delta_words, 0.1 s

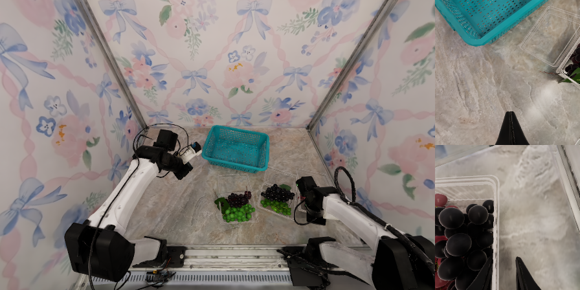R 450 751 198, 49 87 -2, -28 14 -95, 24. L -123 602 354, 38 87 32, 63 1 -78, 0. Camera 797, 0 78 63, 100 0 0

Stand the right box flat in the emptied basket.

R left 5 down 10 away 6 tipaway 1 ccw 1 tipleft 2 close 1 L right 0 tipaway 0
